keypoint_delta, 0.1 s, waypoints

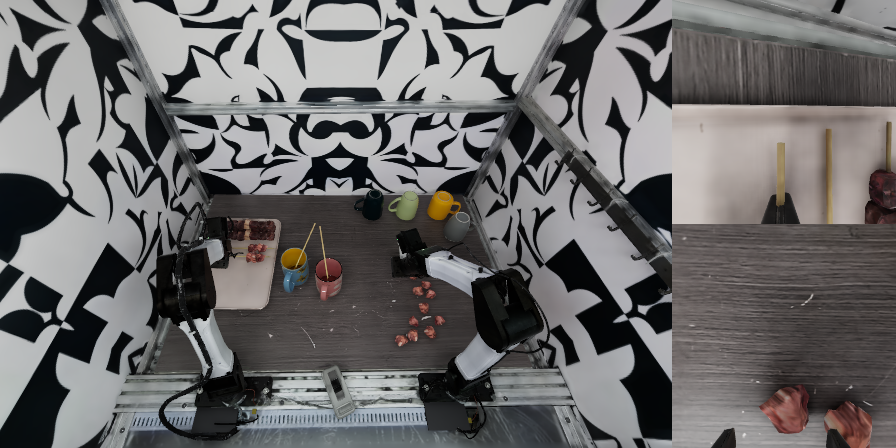R 236 864 489, -3 91 41, 100 0 8, 52. L -418 884 548, -41 83 38, 2 -41 91, 3. Camera 909, 1 78 62, 100 -1 0

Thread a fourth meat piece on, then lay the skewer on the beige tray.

R500500500504500500495500500 L501499501501503496501500504
